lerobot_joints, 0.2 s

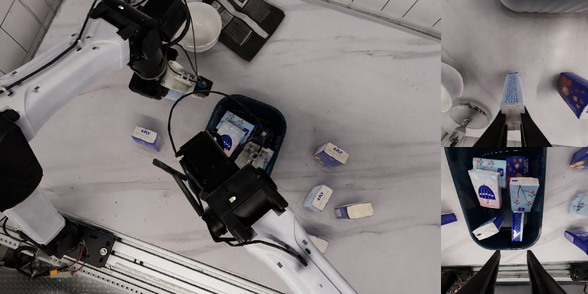R joints 58 105 89 -68 7 65, 206 -6 127, 16 2 -99, -12 -99 -4, 40. L joints -14 112 89 -64 -1 76, 372 215 85, 7 -1 -100, -100 -1 -7, 18. Camera 145 0 751, 20 7 -98, 34 -94 0
{"right_j1.pos": 58.2, "right_j2.pos": 104.8, "right_j3.pos": 88.5, "right_j4.pos": -68.2, "right_j5.pos": 6.6, "right_j6.pos": 65.4, "right_grip.pos": 45, "left_j1.pos": -13.9, "left_j2.pos": 111.6, "left_j3.pos": 89.1, "left_j4.pos": -63.7, "left_j5.pos": -0.9, "left_j6.pos": 75.5, "left_grip.pos": 20}

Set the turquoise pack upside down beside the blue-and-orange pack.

{"right_j1.pos": 58.6, "right_j2.pos": 106.1, "right_j3.pos": 88.3, "right_j4.pos": -68.6, "right_j5.pos": 8.0, "right_j6.pos": 66.9, "right_grip.pos": 44, "left_j1.pos": -14.3, "left_j2.pos": 113.9, "left_j3.pos": 87.5, "left_j4.pos": -64.9, "left_j5.pos": -0.7, "left_j6.pos": 75.0, "left_grip.pos": 14}
